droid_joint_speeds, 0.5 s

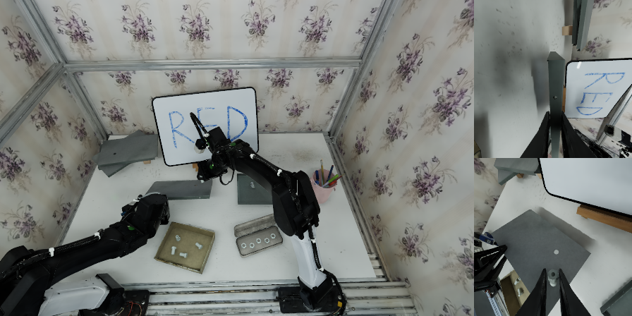R joints 35 121 104 -43 -20 9, 386 50 144, 20 58 -79, 58 -72 -38, 15. L joints -36 70 26 8 -28 -111, 311 184 110, 86 -1 -51, 51 2 86, 12. Camera -146 -66 863, 65 -2 -76, -2 -100 0

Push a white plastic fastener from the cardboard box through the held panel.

[0.01, 0.06, -0.06, 0.09, 0.01, 0.00, 1.00, -0.01, 0.03, -0.02, 0.03, -0.01, 0.00, 1.00]
